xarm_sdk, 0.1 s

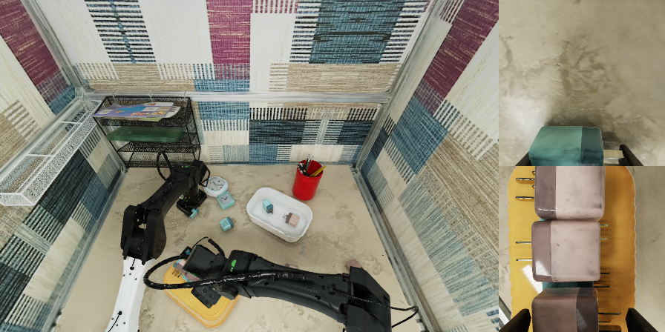R 176 85 120, 24 34 -91, 83 -56 1, 74. L 484 198 20, 7 12 -99, 83 -56 -1, 60. Camera -44 -18 840, 69 -2 -73, -2 -100 1
right.set_servo_cartesian([175.9, 84.6, 120.2, 179.6, -24.6, 56.0])
right.set_gripper_position(680)
left.set_servo_cartesian([484.2, 198.0, 19.5, -179.2, -7.9, 55.8])
left.set_gripper_position(557)

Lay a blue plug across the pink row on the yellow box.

right.set_servo_cartesian([175.1, 82.3, 122.3, 179.5, -24.4, 56.1])
right.set_gripper_position(688)
left.set_servo_cartesian([484.1, 198.0, 19.5, -179.2, -7.9, 55.8])
left.set_gripper_position(180)
